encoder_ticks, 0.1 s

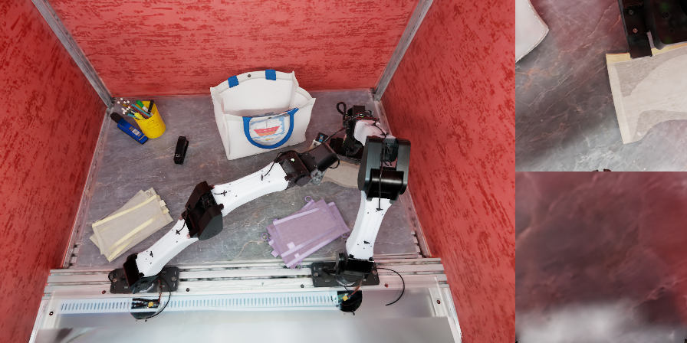R joints -9 122 84 -44 0 9, 418 -377 14, 13 -4 -99, -30 -95 0, 91. L joints -64 147 140 -49 -21 -27, 329 -224 119, 55 -30 -78, -49 -87 -1, 3. Camera -115 -40 934, 47 -1 -88, -3 -100 -1
1944,3432,3003,1545,2044,2148,91,1321,3717,3645,1487,1809,1739,3

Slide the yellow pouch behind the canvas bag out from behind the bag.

1954,3417,2962,1490,2031,2134,92,1321,3717,3645,1487,1809,1739,3
